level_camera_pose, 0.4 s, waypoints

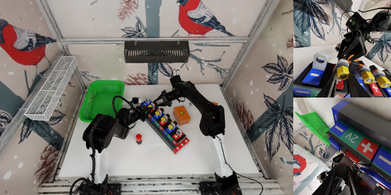R 58 745 571, -84 53 -9, 47 64 -61, 25. L 15 750 540, 79 1 61, 57 -37 -74, 25. Camera 887, 0 77 64, 100 0 0
R515686393416553491547564439025 L504688385579501561557463426025

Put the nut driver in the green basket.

R515686393416553491547564439000 L504687385580501561555458428042
